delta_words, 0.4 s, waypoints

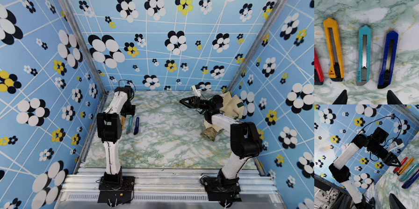R 157 588 512, -99 -9 12, -1 84 55, 52. L -201 775 530, -2 100 -1, 100 2 2, 49. Camera 885, 0 77 64, 100 0 0

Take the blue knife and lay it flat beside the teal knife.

R right 0 tipaway 0 open 1 L left 22 up 24 near 23 cw 2 tipright 1 open 1
